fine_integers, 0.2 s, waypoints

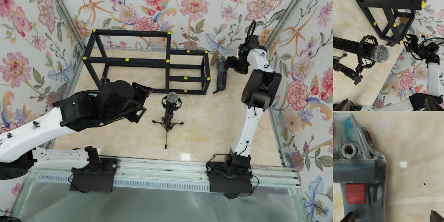R 553 -380 70, 40 10 -91, -17 -97 -18, 79. L 180 59 310, 62 -51 -59, 50 -32 81, 80. Camera -155 -19 848, 48 1 -88, 3 -100 1
55323,-38028,7021,-29241,3029,-5949,7922,17974,5898,31001,19924,10241,4511,7999

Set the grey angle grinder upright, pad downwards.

54798,-36327,8619,-29404,2967,-5883,7910,17974,5898,31001,19924,10241,4511,7958
